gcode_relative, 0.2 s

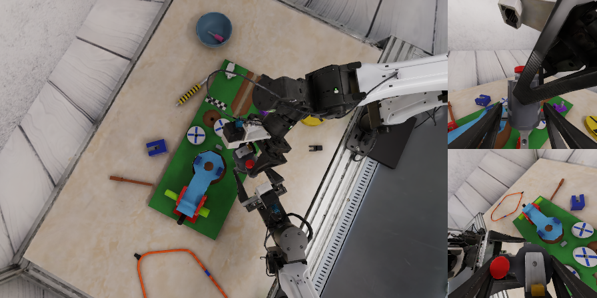R 298 -8 230, 19 76 -63, 73 -54 -42, 76. L 281 9 194, 82 -58 4, -58 -82 2, 62. Camera 318 72 845, 6 -12 -99, -89 -46 0

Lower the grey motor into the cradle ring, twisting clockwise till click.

T1 G91 G1 X0.0 Y0.0 Z0.0 A0.0 B0.0 C0.0 S34.8
T2 G91 G1 X-4.8 Y2.8 Z-0.1 A0.0 B0.0 C0.0 S61.9
